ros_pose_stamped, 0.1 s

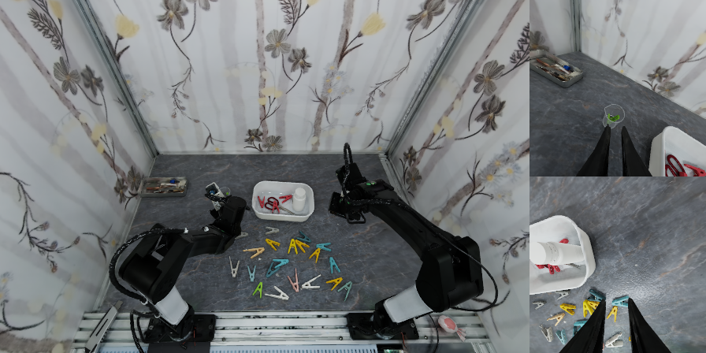R 332 -204 138, 34 7 -94, -29 -94 -17, 29. L 406 204 124, 91 28 -32, 37 -87 31, 15. Camera -127 56 891, 64 -1 -77, -1 -100 0
right_pose: {position: {x: 0.3318, y: -0.2039, z: 0.1381}, orientation: {x: -0.972, y: 0.160, z: -0.163, w: 0.061}}
right_gripper: {position: 0.0286}
left_pose: {position: {x: 0.4059, y: 0.2043, z: 0.1243}, orientation: {x: 0.771, y: 0.253, z: 0.585, w: 0.013}}
left_gripper: {position: 0.0149}

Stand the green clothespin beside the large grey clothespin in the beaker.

right_pose: {position: {x: 0.3319, y: -0.2039, z: 0.1382}, orientation: {x: -0.972, y: 0.160, z: -0.163, w: 0.062}}
right_gripper: {position: 0.0299}
left_pose: {position: {x: 0.4001, y: 0.2071, z: 0.1321}, orientation: {x: 0.765, y: 0.263, z: 0.589, w: 0.007}}
left_gripper: {position: 0.0148}
